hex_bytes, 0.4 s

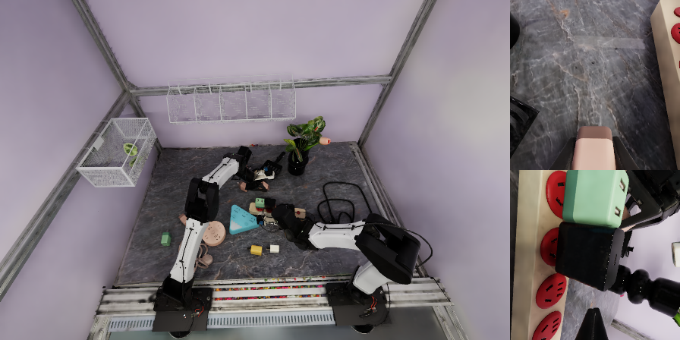R 88 792 431, -12 51 85, -8 -86 50, 0. L 19 837 560, 70 71 -10, -15 0 -99, 26. Camera 876, -3 78 62, 100 3 0

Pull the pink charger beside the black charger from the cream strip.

800802805800800800FFF7F78098027F07F77FAFFF
